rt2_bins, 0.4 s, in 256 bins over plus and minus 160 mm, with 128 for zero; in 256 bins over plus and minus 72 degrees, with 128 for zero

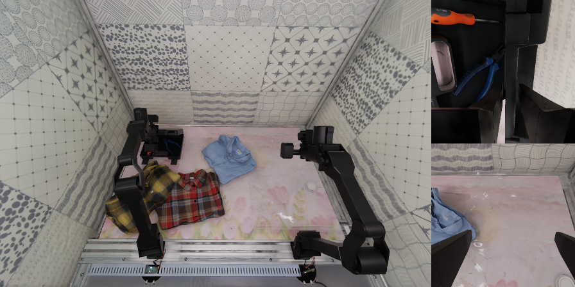R 351 -295 269, 73 3 -68, 1 -100 -2, 86. L 521 378 161, 62 -1 -79, 79 0 62, 16. Camera -115 61 868, 63 0 -78, 0 -100 1

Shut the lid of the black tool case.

0 128 128 128 128 128 128 0 101 128 85 128 155 128 238
